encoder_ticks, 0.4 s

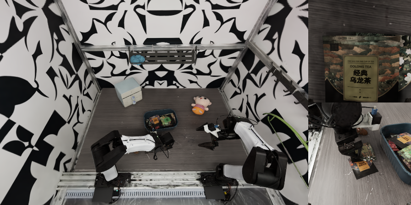R joints -13 75 48 -81 -66 -110, 183 -189 185, 7 91 -40, 100 -8 0, 87. L joints -62 97 53 -38 -17 -69, 188 62 29, 33 4 -94, 15 -99 1, 86. Camera -124 71 883, 63 -1 -78, -1 -100 0
1902,2899,2596,1123,1303,797,87,1344,3151,2656,1618,1850,1264,86

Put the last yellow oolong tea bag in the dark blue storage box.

1902,2899,2596,1123,1303,797,88,1344,3165,2640,1651,1851,1264,88
